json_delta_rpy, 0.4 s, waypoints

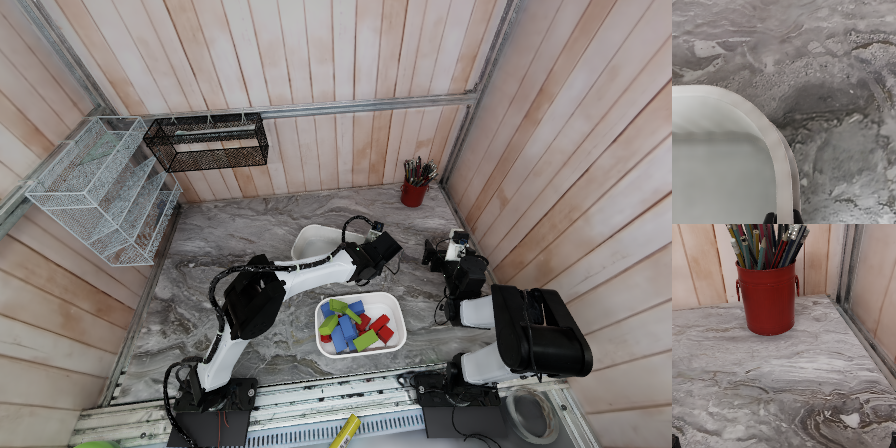R 371 -338 127, 98 -5 -18, -6 -100 -5, 95. L 362 -105 86, 66 -10 -74, -31 -94 -15, 6. Camera -88 -21 805, 63 1 -78, -1 -100 -3

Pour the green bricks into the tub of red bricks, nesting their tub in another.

{"right": {"position": {"x": 0.0, "y": -0.1, "z": 0.0}}, "left": {"position": {"x": -0.7, "y": 0.3, "z": -4.4}, "rotation": {"roll": 0.6, "pitch": -0.1, "yaw": 0.0}, "grip": 0.00}}
